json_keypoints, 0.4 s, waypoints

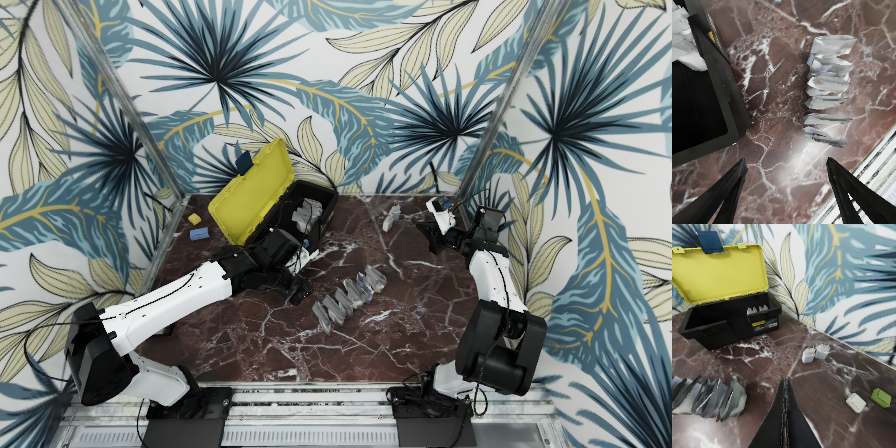R 401 -301 235, 69 62 -38, 67 -74 0, 0. L 254 35 184, 34 -36 -87, -71 -71 1, 82. Camera -118 -58 894, 62 -1 -78, -1 -100 0
{"right": {"points": [318.2, -375.2, 280.3, 394.2, -293.6, 234.7, 407.5, -308.5, 234.7]}, "left": {"points": [213.7, 77.5, 289.0, 218.2, -1.3, 185.2, 290.3, 70.9, 183.7]}}

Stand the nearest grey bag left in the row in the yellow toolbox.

{"right": {"points": [318.2, -375.1, 280.6, 394.1, -293.5, 235.0, 407.4, -308.4, 234.9]}, "left": {"points": [138.1, 77.7, 259.7, 136.0, 0.6, 154.5, 214.1, 67.0, 154.2]}}
